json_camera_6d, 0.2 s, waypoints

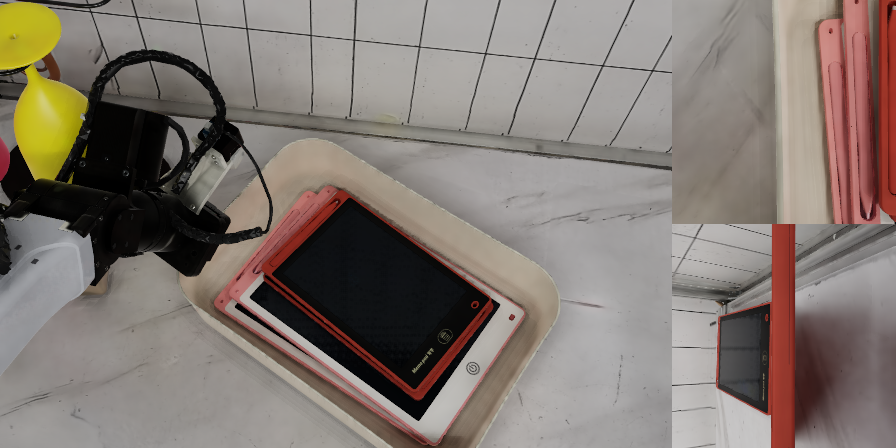R 439 258 617, 58 -32 75, -9 89 45, 5. L -137 2 796, 34 3 94, 80 52 -30, 3. Camera 766, 1 -51 -86
{"right": {"position": [0.439, 0.258, 0.617], "rotation": [0.812, 0.327, -0.484, -0.093, 0.890, 0.446], "gripper": 0.005}, "left": {"position": [-0.137, 0.002, 0.796], "rotation": [0.499, -0.854, -0.151, 0.799, 0.520, -0.303], "gripper": 0.003}}

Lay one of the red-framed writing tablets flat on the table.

{"right": {"position": [0.440, 0.259, 0.630], "rotation": [0.813, 0.341, -0.472, -0.077, 0.866, 0.493], "gripper": 0.000}, "left": {"position": [-0.136, 0.002, 0.796], "rotation": [0.498, -0.854, -0.150, 0.800, 0.519, -0.301], "gripper": 0.000}}
